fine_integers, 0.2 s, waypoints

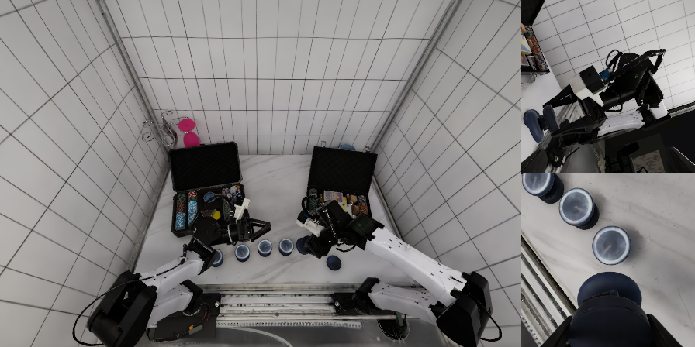R 169 -116 143, 12 43 -89, 76 -62 -20, 57. L 183 42 253, 14 -99 9, -33 4 94, 93. Camera -122 66 892, 64 -1 -77, -1 -100 0
16858,-11595,14290,-25093,-11291,-4226,5739,18263,4188,25301,14834,-1351,3752,9260

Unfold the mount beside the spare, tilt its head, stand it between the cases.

17651,-7985,19123,-22126,-10884,-6509,1672,18264,4187,25292,14823,-1360,3764,9260
